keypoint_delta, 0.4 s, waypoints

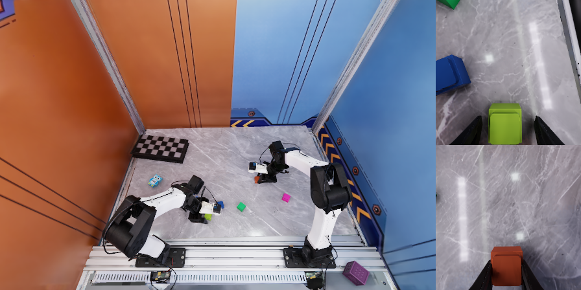R 208 852 470, -47 88 -1, 7 4 100, 31. L -63 881 292, 45 89 -10, -18 -2 -98, 59. Camera 900, -1 77 64, 100 1 0

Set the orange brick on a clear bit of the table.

R407489469506502512500499489 L500500500501499505500499496
